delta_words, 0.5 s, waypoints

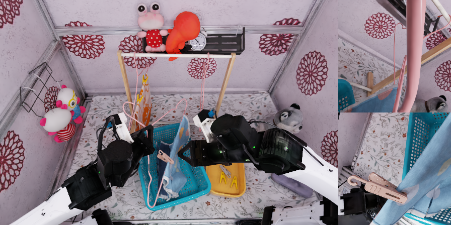R 56 523 278, -67 68 31, 74 57 36, 56. L -64 508 355, 38 17 91, 68 -71 -15, 5. Camera 886, 0 77 64, 100 1 0

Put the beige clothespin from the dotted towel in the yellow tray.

R left 12 up 7 away 1 tipaway 22 ccw 15 tipleft 2 close 9 L right 0 tipaway 0 close 5
